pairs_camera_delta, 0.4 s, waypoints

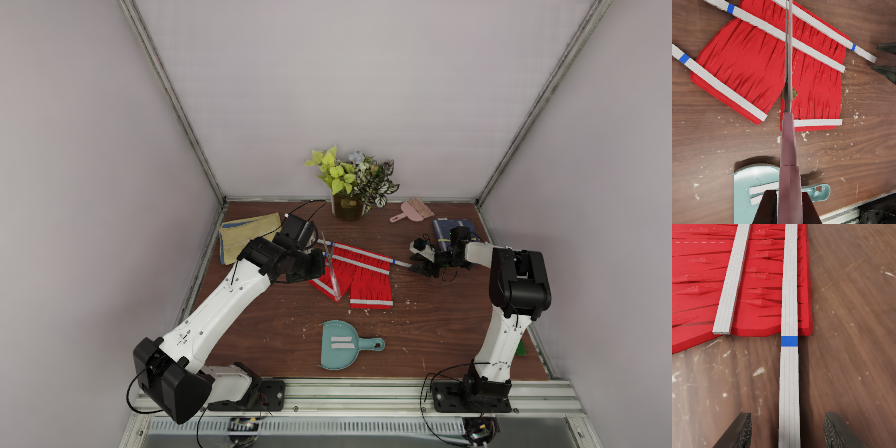R 280 144 991, -75 21 63, 31 -73 61, 41. L -46 126 746, 39 28 88, 91 -26 -32, 9. Camera 895, 0 -63 -78

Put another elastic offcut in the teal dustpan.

R: position x=-1 y=+8 z=+11 rotation rx=+0.0 ry=+0.0 rz=-0.1 grip=+1 | L: position x=+0 y=+0 z=+0 rotation rx=-0.1 ry=+0.0 rz=+0.1 grip=-9
